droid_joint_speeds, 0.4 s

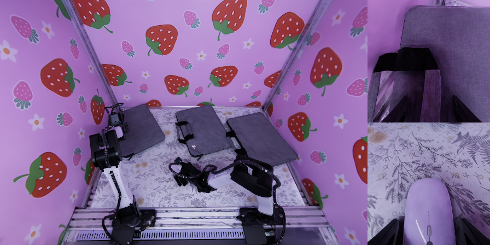R joints 66 113 47 24 16 13, 232 90 13, 54 54 -65, 70 -71 0, 80. L joints 17 123 79 -3 -8 -8, 515 488 47, 60 34 -72, 48 -88 -1, 56. Camera -123 63 879, 64 0 -77, -1 -100 -1

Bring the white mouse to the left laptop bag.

[-0.01, 0.00, 0.00, 0.00, -0.01, -0.01, 0.15, 0.00, 0.00, 0.00, 0.01, 0.00, 0.00, 0.39]
